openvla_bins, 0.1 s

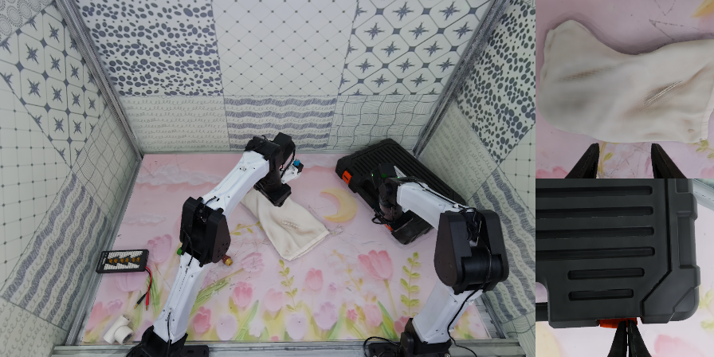R 398 134 939, 39 43 81, 46 67 -58, 0. L 22 64 934, 11 53 84, 65 60 -47, 45. Camera 883, 0 -64 -77

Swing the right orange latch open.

125 131 129 127 127 129 0 128 128 128 128 128 128 135
